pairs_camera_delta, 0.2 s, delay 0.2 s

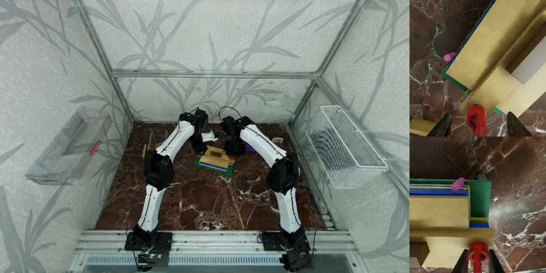R 144 107 872, -1 64 77, 96 21 -16, 21. L -24 69 898, 16 57 80, 36 72 -59, 59. Camera 886, 1 -64 -77

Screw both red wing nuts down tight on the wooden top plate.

R: grip=-21 | L: position x=-1 y=+0 z=+0 rotation rx=+0.1 ry=-0.2 rz=-0.2 grip=-4
